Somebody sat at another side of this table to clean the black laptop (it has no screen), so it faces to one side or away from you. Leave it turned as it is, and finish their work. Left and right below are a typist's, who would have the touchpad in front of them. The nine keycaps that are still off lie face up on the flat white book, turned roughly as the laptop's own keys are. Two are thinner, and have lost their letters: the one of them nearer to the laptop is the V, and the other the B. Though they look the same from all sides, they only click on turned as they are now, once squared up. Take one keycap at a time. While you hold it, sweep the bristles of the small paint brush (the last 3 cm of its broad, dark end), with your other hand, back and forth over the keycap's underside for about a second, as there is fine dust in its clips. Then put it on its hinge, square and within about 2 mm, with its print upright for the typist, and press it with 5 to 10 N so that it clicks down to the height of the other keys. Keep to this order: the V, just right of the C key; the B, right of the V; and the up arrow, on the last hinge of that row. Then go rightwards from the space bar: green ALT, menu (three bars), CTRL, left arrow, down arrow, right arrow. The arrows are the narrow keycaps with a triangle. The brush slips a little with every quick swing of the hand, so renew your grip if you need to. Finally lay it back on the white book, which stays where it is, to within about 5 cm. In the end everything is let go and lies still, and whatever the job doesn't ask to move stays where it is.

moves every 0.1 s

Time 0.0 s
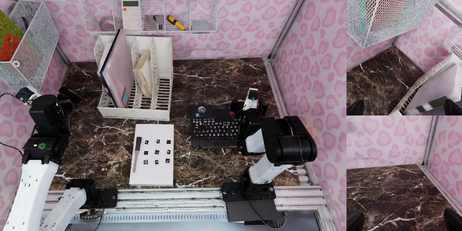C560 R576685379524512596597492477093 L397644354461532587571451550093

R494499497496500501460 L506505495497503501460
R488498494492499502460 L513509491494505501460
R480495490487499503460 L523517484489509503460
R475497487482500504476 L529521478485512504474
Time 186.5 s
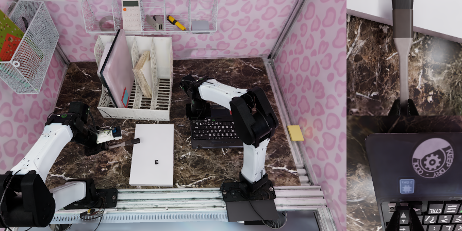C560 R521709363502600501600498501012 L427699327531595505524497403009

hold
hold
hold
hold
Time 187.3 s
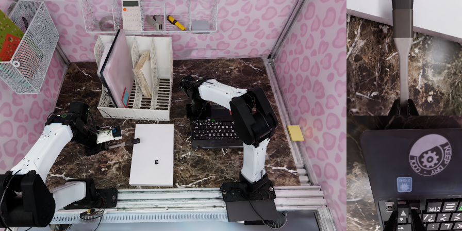C560 R522709363503600500600497500019 L427699327531595505524497403009

R499499502501500501505
hold
hold
hold
hold
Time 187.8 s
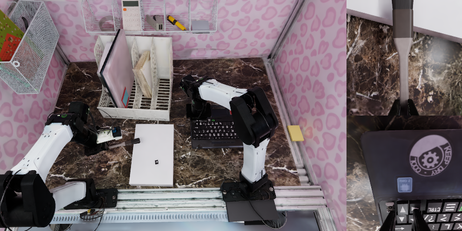C560 R522709363503600501600497500021 L427699327531595505524497403009

R497490503
R495481505
R496480505500500500478
R498484502500500500478
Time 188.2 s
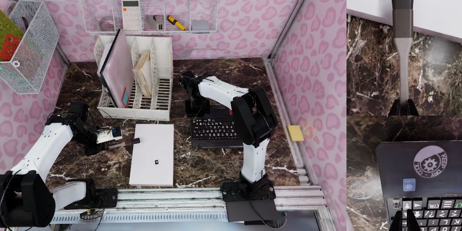C560 R520705366502600503600498500003 L427699327531595505524497403009

R502493497498500499493
R503497495
R502505497
R500513498
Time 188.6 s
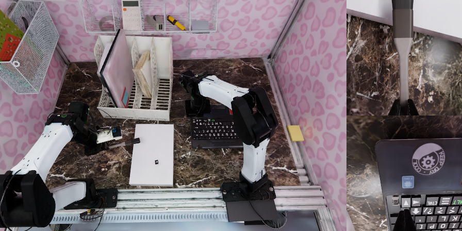C560 R521704365502600502600498500000 L427699327531595505524497403009

R500517498
R501520497
R501519498
R501517499
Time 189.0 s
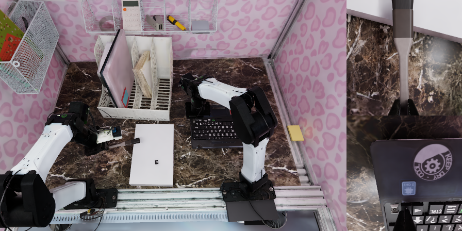C560 R521708365502600502600498500000 L427699327531595505524497403009

R500521499
R501525499
R501527498
R502527496
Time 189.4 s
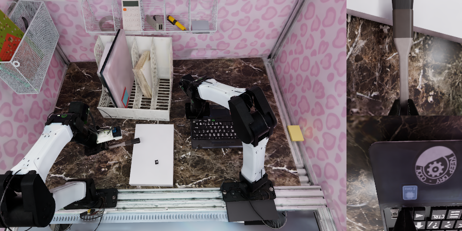C560 R521710365502600503600498500000 L427699327531595505524497403009

R501526496
R502515496
R502503497497500499500
R502504497497500499500
R501504497
R500504497
R500504497
R500504498
R501504498
R500504498
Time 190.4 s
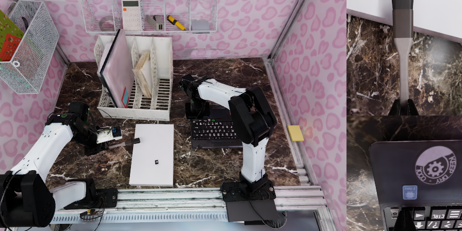C560 R521709365502600503600498500000 L427699327531595505524497403009

R500504497
R500504497
R500504498
R501504498
R501504498
R501504498
R501491498
R501479498
R495468491499499499530
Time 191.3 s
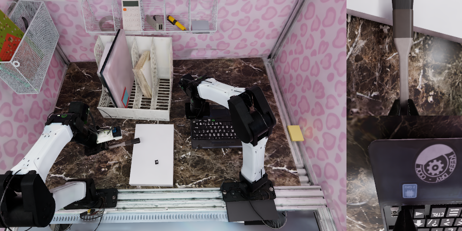C560 R521709364503600500600497500004 L427699327531595505524497403009

R489458486500498500530
R480458478501497501520
R474460470502497502500
R472462467503498503500
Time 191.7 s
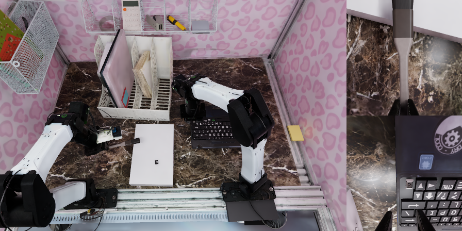C560 R515703357505600497600495506029 L427699327531595505524497403009

R471465467504499503500
R471469469504500504500
R471472469504501504500
R471474469504501504500
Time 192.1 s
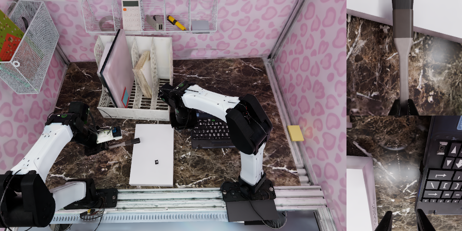C560 R505700346506600496599495510029 L427699327531595505524497403009

R470475469504501504500
R469475469505501505500
R469477470505501506500
R469480470504501506500
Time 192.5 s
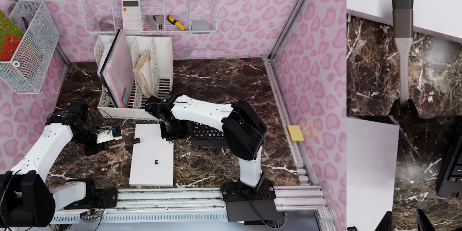C560 R496699335506600497599494513029 L427699327531595505524497403009

R469481471504501506500
R467484471503501506500
R467489470503501505500
R470494472502501504500
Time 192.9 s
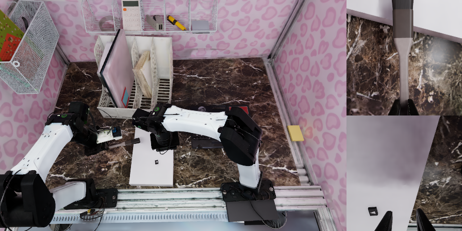C560 R487698324504600498599496516029 L427699327531595505524497403009

R477495481502502503500
R480495486502502504500
R481494490503502505500
R481495490502501505500
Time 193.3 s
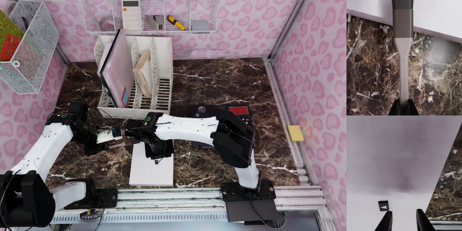C560 R483701318505600498599495516029 L427699327531595505524497403009

R481495490502500505500
R483494493502501505500
R486492495503501505500
R487492497503501505500
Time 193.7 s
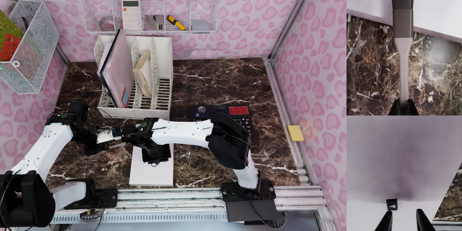C560 R480703315505600497599495517029 L427699327531595505524497403009

R488493498502500505500
R489496499502500505500
R490497498502500505500
R491496498502500504500
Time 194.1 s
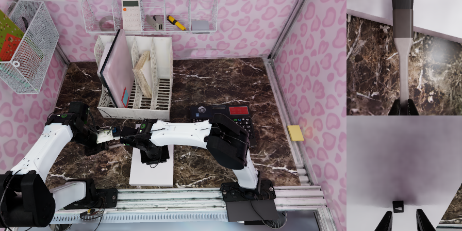C560 R478704315503600498599497517029 L427699327531595505524497403009

R494495498502500503500
R496494498502500503500
R496493499502500503500
R497492499502500503500
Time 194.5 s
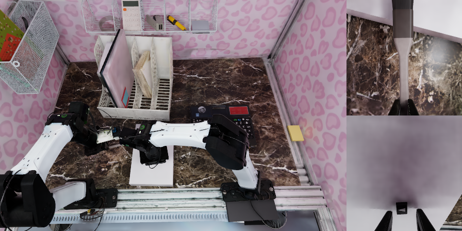C560 R477705315503600498599498517029 L427699327531595505524497403009

R498492499
R498492499
R499492500
R499492501
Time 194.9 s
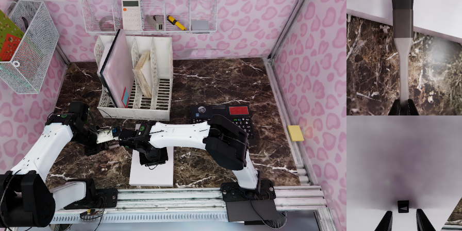C560 R477705314502600498599498517029 L427699327531595505524497403009

R499492502
R499493502
R499496502
hold
